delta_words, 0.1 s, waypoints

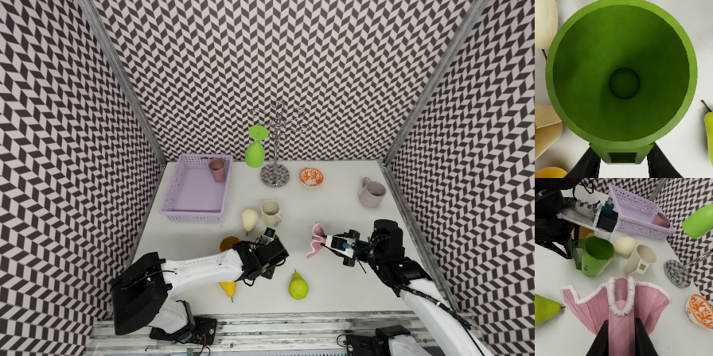R 193 684 305, -78 44 46, 26 -44 86, 18. L -5 810 284, 13 91 40, 94 2 -34, 42. Camera 879, 1 77 63, 100 -1 0

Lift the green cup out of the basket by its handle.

R right 0 tipaway 0 close 18 L left 2 up 29 near 4 tipaway 0 open 1
